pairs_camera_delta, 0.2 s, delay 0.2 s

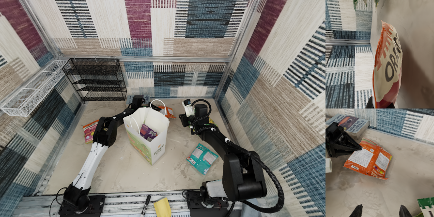R 127 41 817, -36 -22 91, 91 -29 29, 41. L -24 12 996, 94 2 33, -23 76 61, 11. Camera 807, 1 -68 -73

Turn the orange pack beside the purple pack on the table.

R: rotation rx=+0.1 ry=+0.0 rz=+0.0 grip=+1 | L: position x=-16 y=+14 z=+17 rotation rx=+1.6 ry=+0.0 rz=+0.0 grip=-3
